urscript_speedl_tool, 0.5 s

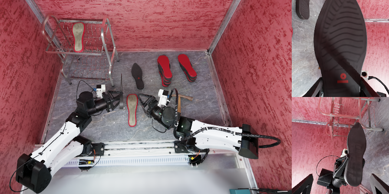R -18 679 335, -73 6 68, 12 99 5, 94. L -131 736 379, 81 23 54, 18 -97 14, 58. Camera 955, 1 89 46, 100 -1 0

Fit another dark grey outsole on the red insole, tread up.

speedl(in_tool([0.136, 0.156, -0.087, -1.02, 0.14, -0.80]), a=5) # right
rq_move(0) # right
speedl(in_tool([-0.061, -0.092, 0.070, 1.19, 0.10, 0.70]), a=5) # left
rq_move(172) # left
